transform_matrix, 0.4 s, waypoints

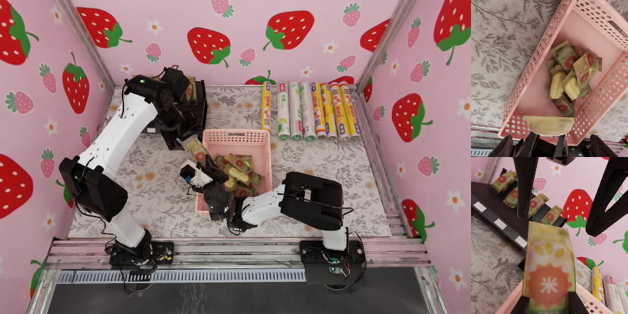R 248 101 175, 95 30 -2, 26 -79 56, 32. L 287 139 231, 7 -27 -96, 47 -84 27, 64. Camera -167 -3 889, 51 1 -86, -1 -100 -1
right matrix: -0.147 0.259 0.955 0.248 0.537 -0.789 0.297 0.101 0.831 0.556 -0.023 0.175; gripper: 0.032
left matrix: 0.881 0.468 0.074 0.287 0.469 -0.841 -0.270 0.139 -0.064 0.273 -0.960 0.231; gripper: 0.064

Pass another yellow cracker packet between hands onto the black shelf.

right matrix: -0.156 0.250 0.956 0.244 0.528 -0.797 0.294 0.102 0.835 0.550 -0.008 0.178; gripper: 0.030
left matrix: 0.879 0.472 0.061 0.271 0.469 -0.835 -0.288 0.138 -0.085 0.282 -0.956 0.246
